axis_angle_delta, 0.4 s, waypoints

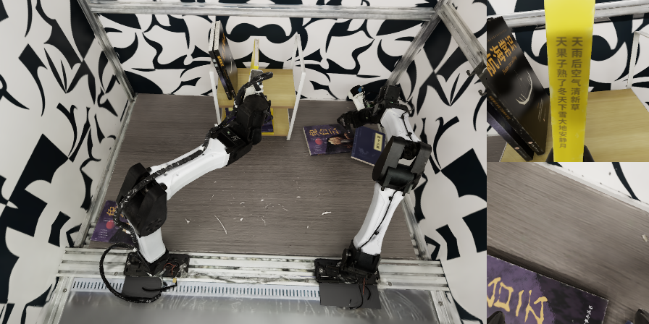R 582 -386 92, 59 31 -75, 47 -88 1, 90. L 459 21 339, 99 -1 -10, -2 -100 -9, 12. Camera -125 38 904, 50 0 -86, 3 -100 2

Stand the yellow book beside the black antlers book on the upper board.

right position: 0.2 0.0 0.4; rotation: -0.55 -0.83 -0.07 1.0; gripper: 9.0
left position: 9.1 3.4 1.8; rotation: -0.76 -0.59 0.28 11.6; gripper: 0.0
